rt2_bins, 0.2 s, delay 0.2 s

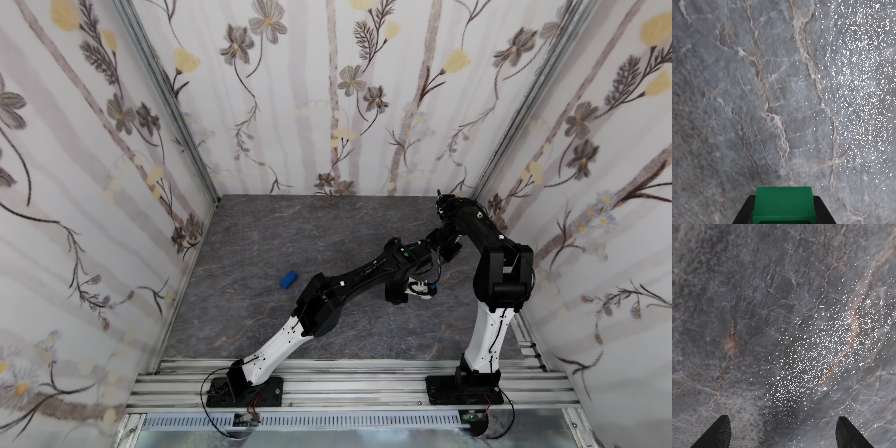R 395 -302 87, -1 0 -100, -76 -65 1, 59. L 253 -142 58, -3 -13 -99, -99 17 1, 30. Camera -125 67 899, 63 -2 -77, -1 -100 1

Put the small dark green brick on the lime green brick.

0 128 128 128 128 128 128 94 133 143 134 127 128 145 202
